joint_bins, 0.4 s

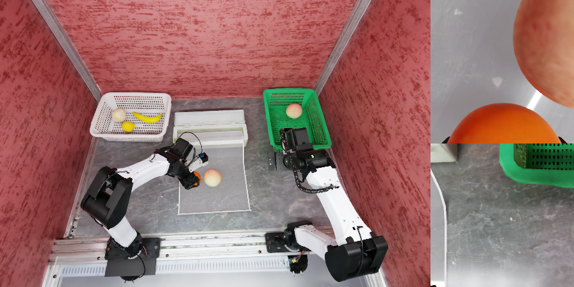R joints 9 64 60 -59 4 7, 264 -276 182, 46 0 -89, 2 -100 1, 90. L joints -33 99 59 -35 16 23, 264 79 37, 5 -36 -93, -85 -50 15, 62. Camera -115 -1 948, 52 -2 -85, -4 -100 0

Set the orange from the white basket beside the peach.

128 128 128 128 128 128 254 129 129 130 126 129 127 250
